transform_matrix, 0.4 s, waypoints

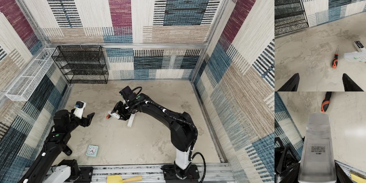R 284 69 184, 2 67 -74, -35 -69 -63, 55. L 306 247 189, 83 -33 -44, -40 -91 -6, 75. Camera -114 -61 890, 64 0 -77, -2 -100 -1
right matrix: 0.937 -0.350 0.022 0.284 -0.273 -0.689 0.671 0.069 -0.219 -0.635 -0.741 0.184; gripper: 0.055
left matrix: 0.379 -0.400 0.834 0.306 -0.228 -0.914 -0.335 0.247 0.897 -0.063 -0.438 0.189; gripper: 0.075

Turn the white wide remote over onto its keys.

right matrix: 0.984 0.036 0.173 0.271 -0.087 -0.753 0.652 0.080 0.154 -0.657 -0.738 0.162; gripper: 0.036
left matrix: 0.671 -0.086 0.736 0.288 -0.001 -0.993 -0.115 0.299 0.741 0.076 -0.667 0.173; gripper: 0.076
